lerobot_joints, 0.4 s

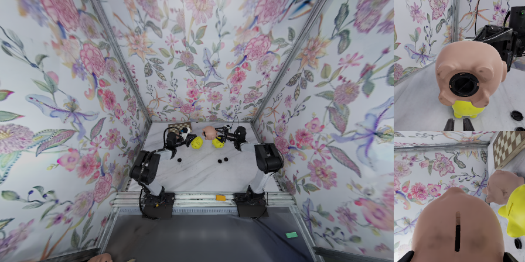R joints 8 107 54 45 -61 88, 423 -96 210, 37 93 -5, -8 -2 -100, 77. L joints -17 95 42 50 46 -2, 378 71 226, 48 -88 -4, -88 -48 6, 9. Camera -133 55 885, 65 0 -76, 0 -100 0
{"right_j1.pos": 7.7, "right_j2.pos": 106.9, "right_j3.pos": 54.5, "right_j4.pos": 45.2, "right_j5.pos": -60.9, "right_j6.pos": 87.7, "right_grip.pos": 82, "left_j1.pos": -16.7, "left_j2.pos": 94.8, "left_j3.pos": 41.9, "left_j4.pos": 50.4, "left_j5.pos": 45.6, "left_j6.pos": -2.1, "left_grip.pos": 10}

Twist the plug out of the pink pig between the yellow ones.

{"right_j1.pos": 7.8, "right_j2.pos": 105.6, "right_j3.pos": 54.3, "right_j4.pos": 49.5, "right_j5.pos": -61.0, "right_j6.pos": 89.8, "right_grip.pos": 39, "left_j1.pos": -16.8, "left_j2.pos": 95.1, "left_j3.pos": 41.9, "left_j4.pos": 51.8, "left_j5.pos": 47.4, "left_j6.pos": -0.5, "left_grip.pos": 9}
